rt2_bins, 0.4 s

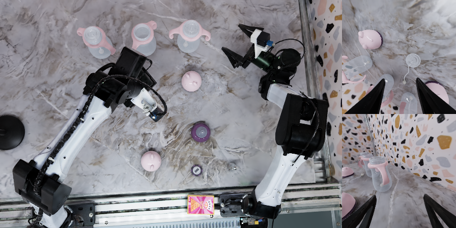R 541 -280 84, 64 77 -2, 77 -64 -4, 94. L 392 17 114, 17 -30 -94, -57 75 -34, 61. Camera 221 -45 943, 10 -2 -99, -6 -100 1

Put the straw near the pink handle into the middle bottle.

0 129 128 129 128 128 128 1 120 133 122 144 125 116 88
